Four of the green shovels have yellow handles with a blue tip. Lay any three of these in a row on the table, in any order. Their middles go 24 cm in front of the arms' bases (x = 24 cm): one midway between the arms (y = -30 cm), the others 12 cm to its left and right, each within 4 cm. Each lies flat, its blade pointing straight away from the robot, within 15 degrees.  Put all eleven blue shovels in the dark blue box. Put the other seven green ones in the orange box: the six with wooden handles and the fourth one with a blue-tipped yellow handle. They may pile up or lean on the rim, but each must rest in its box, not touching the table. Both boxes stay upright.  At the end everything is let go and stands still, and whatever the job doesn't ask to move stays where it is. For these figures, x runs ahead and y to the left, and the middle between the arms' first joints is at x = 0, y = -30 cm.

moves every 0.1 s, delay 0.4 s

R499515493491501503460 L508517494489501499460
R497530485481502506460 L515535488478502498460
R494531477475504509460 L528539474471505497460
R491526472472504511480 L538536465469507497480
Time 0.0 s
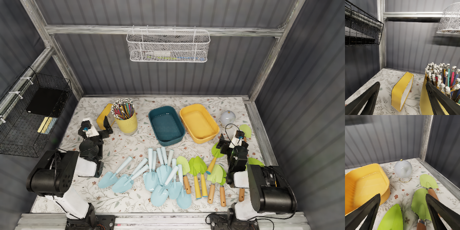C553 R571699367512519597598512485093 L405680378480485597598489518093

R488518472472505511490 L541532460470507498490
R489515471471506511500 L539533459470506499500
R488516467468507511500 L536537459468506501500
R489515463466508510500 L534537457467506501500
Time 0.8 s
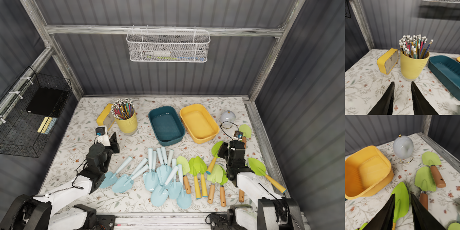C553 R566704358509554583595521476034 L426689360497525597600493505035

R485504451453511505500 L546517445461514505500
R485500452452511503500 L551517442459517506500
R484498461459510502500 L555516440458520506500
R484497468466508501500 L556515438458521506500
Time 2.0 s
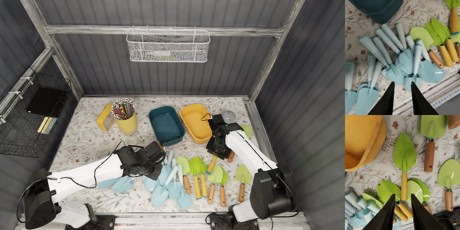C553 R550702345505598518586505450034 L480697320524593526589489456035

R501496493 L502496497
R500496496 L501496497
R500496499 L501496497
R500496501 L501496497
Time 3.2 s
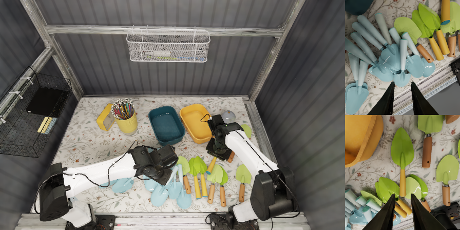C553 R550701343506599515586503449034 L489697314523596515586487451035

R497539516507498501500 L520533510502503494500
R499549512504498500500 L516546509501503497500
R501548508501498499500 L510545507501502499500
R503544506499498499500 L506538506501501500500
R504533505 L505527505
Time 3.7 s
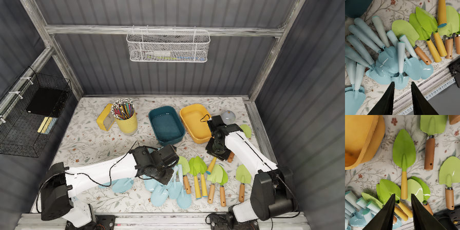C553 R550704344505598518586505449034 L492699315526595515586484451035

R504527503500499499500 L503521505501501499500
R504522500498499499500 L499518503501501501500
R505521497497500499500 L496516502
R506517496496500498500 L495513500
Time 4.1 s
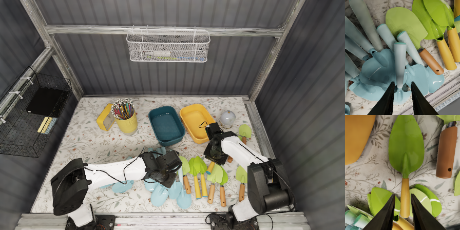C553 R549716344505598517586504450034 L494713315525596514586485450035

R506514495497500498500 L494510500
R506512496497500499500 L495508501
R506511496 L495507501
R506511496497500499500 L495507501
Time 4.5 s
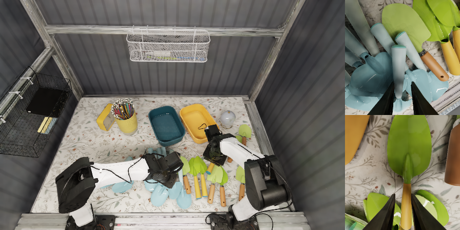C553 R549720345505598518587505450034 L496716316525596514585485450035

R505511496497500499500 L495507500
R504510496 L495506500
R503506498 L497504500
R501502499 L499502501
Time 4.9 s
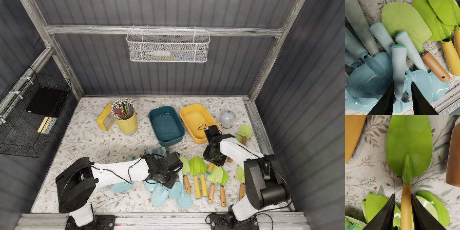C553 R549721345505598517586504450034 L496717316526596514585484450035

R501501500
hold
hold
hold
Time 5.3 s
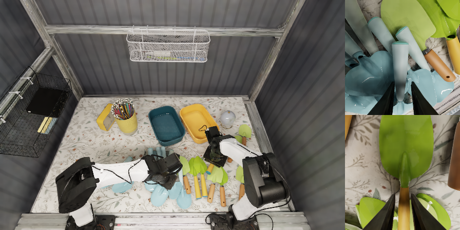C553 R550723344506599516586503450034 L495718315525596514585485449035

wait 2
R500500499500500500466 L499501500499500501465
R500500499500500500466 L499501500499500501465
R500500499500500500481 L499500500499500501483
R500500499500500500481 L499500500499500501483
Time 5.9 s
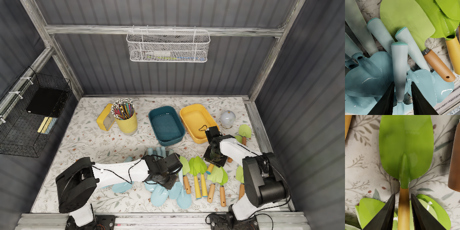C553 R551724344506599516587503450034 L495719315525596514585485449035

R500500499500500500481 L499499500499500500483
hold
hold
R501495494498500499490 L497495498499500502490
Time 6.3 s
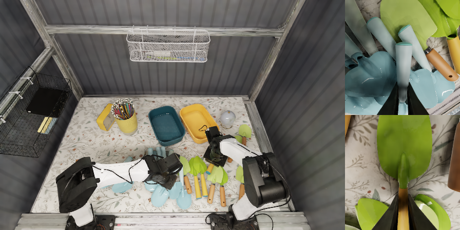C553 R551724344506599516587503450020 L495719315525596513585485449018

R502491489495500499490 L493491496498500504490
R503479486494500498490 L491480495498499504490
R503468485493500498490 L492470495498499504490
R501453492497500499490 L496456497
R499442501 L501443500501499498490
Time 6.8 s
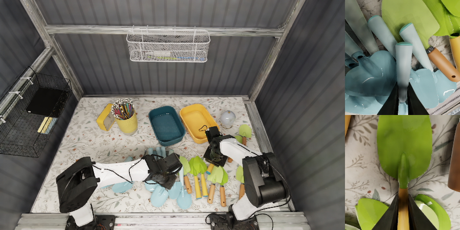C553 R551724344506599515587503450020 L494719315523596513585486449018

R497447509505500501490 L506444502503499494490
R496457512507500502490 L509451504504499492490
R497475507505500501490 L506468502503500494490
R498484503503500501490 L503480501502500496490
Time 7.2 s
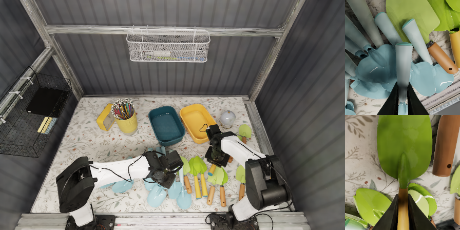C553 R552717341508599509587498450020 L492713314517598509586490449018

R498487503 L501485500502500497490
R498487505504500501490 L502486500502500496490
R497487506504500501490 L504485501502500496490
R497487506504500501490 L504485501502500495490
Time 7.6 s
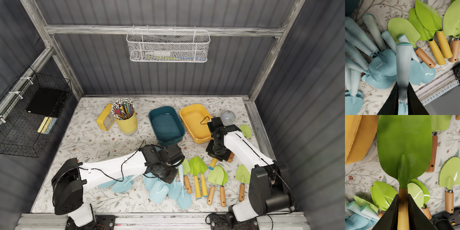C553 R551707343507599513587500450020 L494702316521597511585487449018

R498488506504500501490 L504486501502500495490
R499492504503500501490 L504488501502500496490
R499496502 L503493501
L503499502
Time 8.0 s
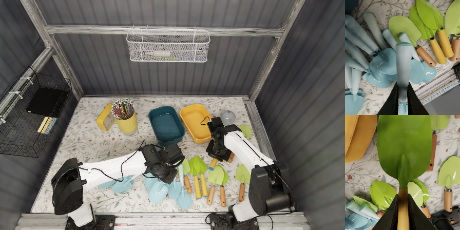C553 R551707343507599512587500450020 L494702315521597511585488449018

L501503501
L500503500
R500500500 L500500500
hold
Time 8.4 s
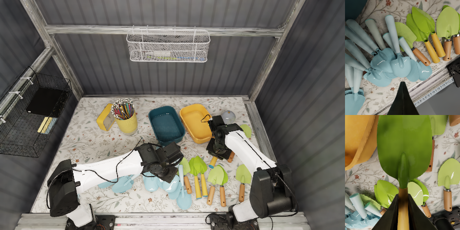C553 R551704344506599515587502450020 L495698316525596512585485449000

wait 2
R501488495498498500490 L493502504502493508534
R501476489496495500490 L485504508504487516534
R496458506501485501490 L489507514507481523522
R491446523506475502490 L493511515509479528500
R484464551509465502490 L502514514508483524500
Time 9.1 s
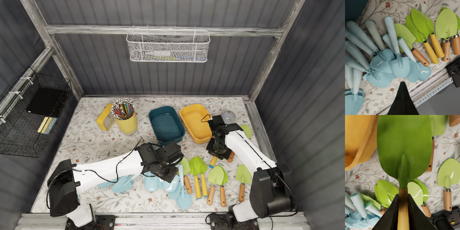C553 R551703344506599515587502450020 L495698316525596513585485449006

R480491568508459500490 L505513513507486519500
R480523573503456497490 L504511512504491512500
R480534574503455496490 L505510511502495507500
R480529575507454497490 L500510505501498505500
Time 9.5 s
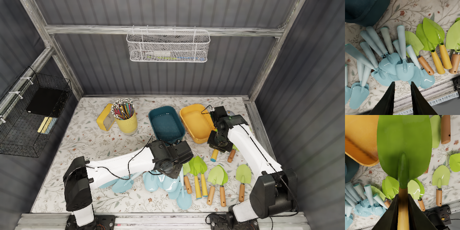C553 R549688350502597523593507463020 L498697321508597523592502461033

R480524577510454497490 L496509502500499505500
R487535570508458498490 L494509500500499505500
R493549561504462497490 L494509501500499505500
R503558540497475498490 L494509501500499505500
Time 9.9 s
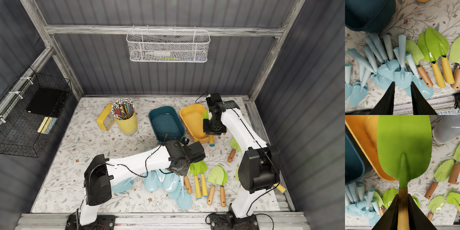C553 R543693370495597523600504502020 L503698325500596528594510469033

R508560526493487499490 L494509501500499505500
R508548514493495500490 L495509500500499504500
R507537510495499501490 L496506500499499503500
R504525507497500501490 L497503499
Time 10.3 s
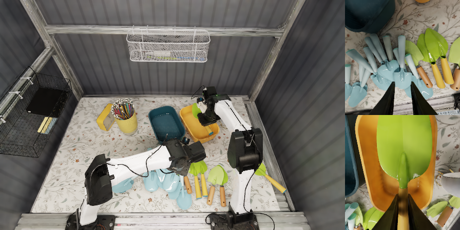C553 R540704389490596524592500538020 L503698325499596528594510469033

R502519506 L498502499
R500514505
R500512505
R500512504
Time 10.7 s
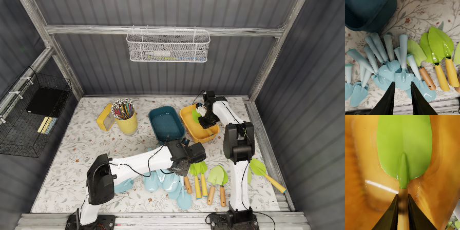C553 R544718393491598516590501543020 L502700325496596528594513469033

R500512503
R500512503
R500511503
R499510502
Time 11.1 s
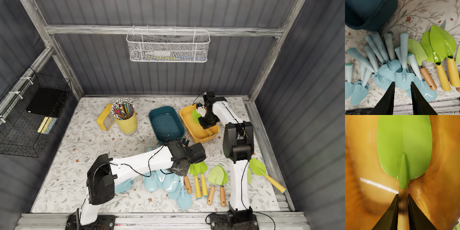C553 R544719394491598516590501543020 L502700325495596528594513469033

R499507501
R498503500
hold
hold
hold
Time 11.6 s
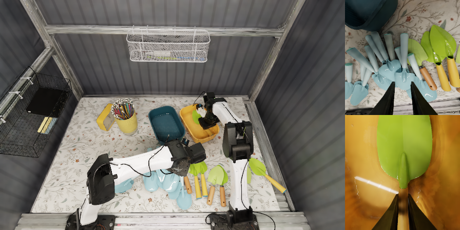C553 R544722395491598515590502543020 L502700325495596528594514469033

hold
hold
hold
R500500498499500500514 L506502502499501494493
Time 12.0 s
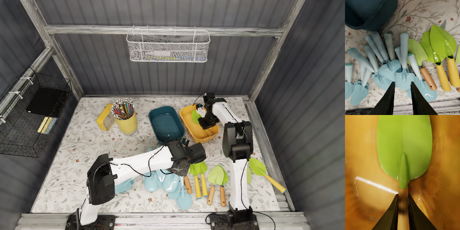C553 R544722395490598516590503543020 L502700325495596528594514469033

R500500498499500500511 L513503504499501489493
R501486498501502500509 L512508506498501485495
R502473498504504500500 L509509510498501483500
R507448491508513502500 L505513513499500485500
R512424484511521503500 L505516515500501487500
R525419466509531502500 L507516512501501491500
R537428452504538501500 L505516508501502494500
